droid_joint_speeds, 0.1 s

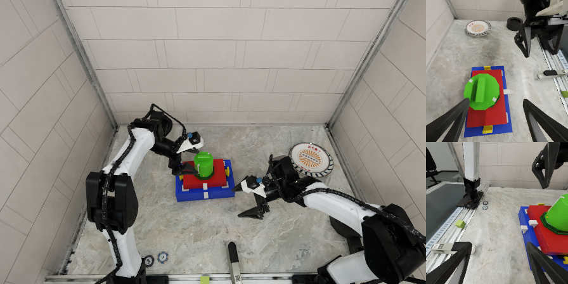R joints 27 85 49 -16 -62 -48, 223 -28 171, -14 92 -37, 99 15 -1, 88. L joints -7 108 98 -71 50 77, 362 122 213, -1 -78 -63, -100 -1 2, 89. Camera -122 66 886, 65 -1 -76, -1 -100 1

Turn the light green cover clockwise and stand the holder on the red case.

[0.00, 0.00, 0.00, 0.00, 0.00, 0.00, 0.03, 0.04, -0.10, -0.10, -0.05, 0.01, 0.06, 0.01]
